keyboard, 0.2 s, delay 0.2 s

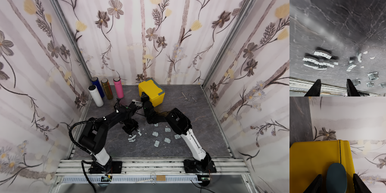R -5 775 649, -20 -1 98, 0 -100 -1, 50. L -74 839 343, 26 95 -20, 72 -5 70, 41. Camera 897, 1 77 63, 100 -1 0

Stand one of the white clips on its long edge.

R> x1 L> f1 x1
